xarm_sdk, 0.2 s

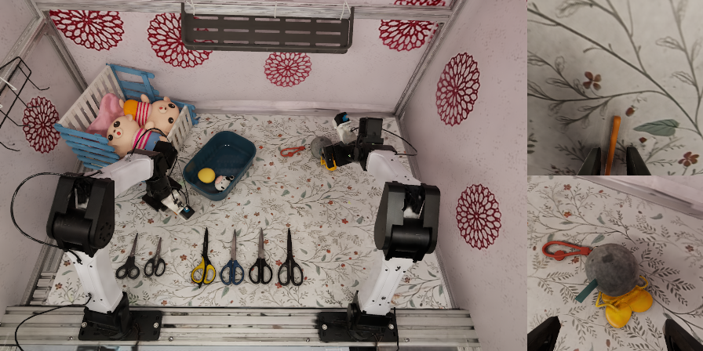R 504 -290 110, 62 26 -74, 38 -93 -1, 91. L 344 240 15, -1 1 -100, -80 60 2, 20. Camera -107 -39 918, 53 -2 -85, 0 -100 2
right.set_servo_cartesian([503.9, -290.0, 110.2, -179.2, -42.4, 21.6])
right.set_gripper_position(834)
left.set_servo_cartesian([344.4, 239.6, 15.3, 179.1, 0.2, -126.8])
left.set_gripper_position(183)

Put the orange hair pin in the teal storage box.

right.set_servo_cartesian([504.1, -289.9, 110.3, -179.2, -42.5, 21.6])
right.set_gripper_position(842)
left.set_servo_cartesian([344.0, 238.6, 15.3, 179.1, 0.2, -126.8])
left.set_gripper_position(141)
